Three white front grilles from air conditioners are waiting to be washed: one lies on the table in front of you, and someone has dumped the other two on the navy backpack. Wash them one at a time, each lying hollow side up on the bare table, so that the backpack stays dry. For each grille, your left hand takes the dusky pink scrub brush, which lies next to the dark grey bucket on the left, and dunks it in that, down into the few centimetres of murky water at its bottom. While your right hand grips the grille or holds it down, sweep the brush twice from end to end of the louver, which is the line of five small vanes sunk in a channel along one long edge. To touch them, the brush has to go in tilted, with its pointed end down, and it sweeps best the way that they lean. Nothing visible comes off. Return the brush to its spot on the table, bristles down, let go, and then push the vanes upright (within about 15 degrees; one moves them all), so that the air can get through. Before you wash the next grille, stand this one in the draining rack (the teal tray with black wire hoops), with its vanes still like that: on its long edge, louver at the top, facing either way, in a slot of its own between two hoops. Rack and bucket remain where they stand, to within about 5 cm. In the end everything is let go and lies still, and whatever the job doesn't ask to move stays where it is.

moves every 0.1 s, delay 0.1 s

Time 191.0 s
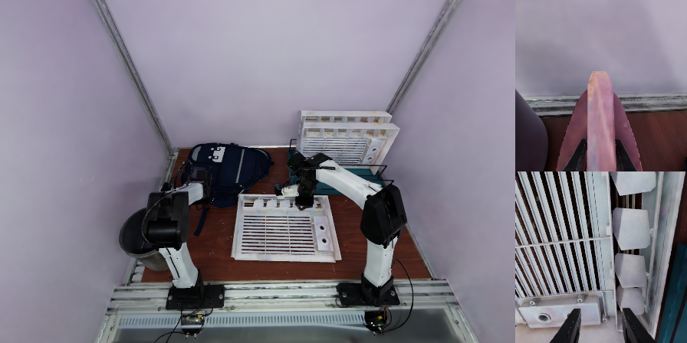C551 R539688359496600497511504599035 L400690363409541508507495600019

R490510518505494498500 L494519496494498503490
R491510517505495498500 L494518495494498503490
R492509517505495498500 L495517495495498503490
R491509516505495498500 L494517495495498503490
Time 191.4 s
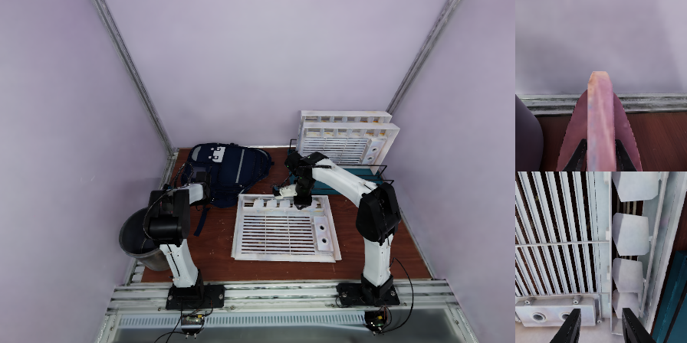C551 R538689360497600496507504600035 L398692363409540507505495600019

R491509516505496498500 L495516495495498503490
R492509515505497499500 L496514495495499503490
R494509514505498499500 L497511495495499503490
R494508514506499500500 L498509495494499503490
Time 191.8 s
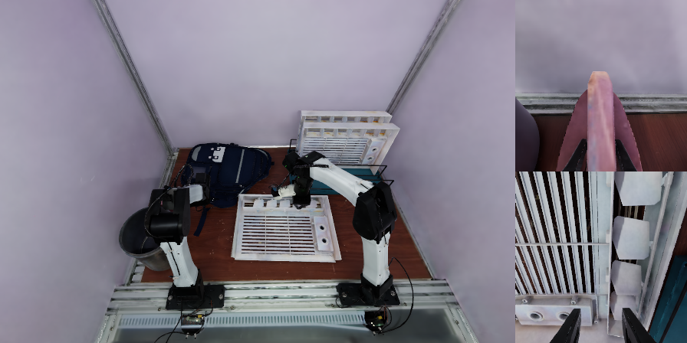C551 R537690360499600495504505600035 L398695363409540506504494600019

R494508515506499500500 L498509495494500503490
R494508515506499500500 L498509495494500503490
R494507514506499500500 L498509495494500503490
R494505512505500501500 L498507495494500502490
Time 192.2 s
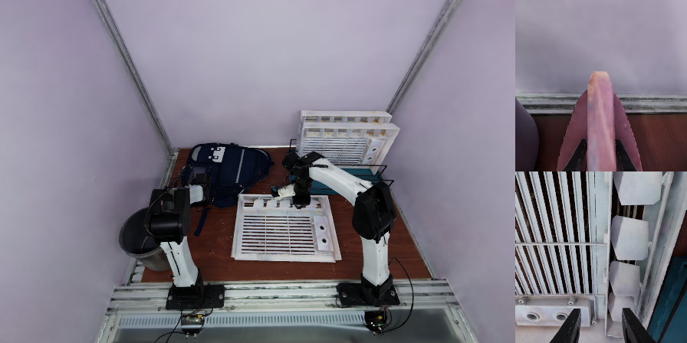C551 R537691361500600496503504600035 L397695363408539506504494600019

R495502509504500501500 L499504496495500501490
R497500505 L499501498497500501490
R499500502
hold
